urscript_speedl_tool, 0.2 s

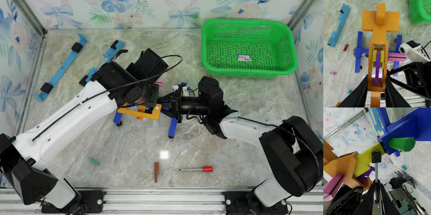R -26 673 299, -98 18 13, 8 85 -53, 14. L -60 630 314, 8 92 39, 98 0 -20, 33. Camera 844, -1 92 39, 100 1 0

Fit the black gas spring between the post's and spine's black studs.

speedl(in_tool([0.001, 0.003, -0.001, -0.03, 0.00, 0.00]), a=5) # right
rq_move(255) # right
speedl(in_tool([0.000, 0.000, 0.000, 0.00, 0.00, 0.00]), a=5) # left
rq_move(255) # left
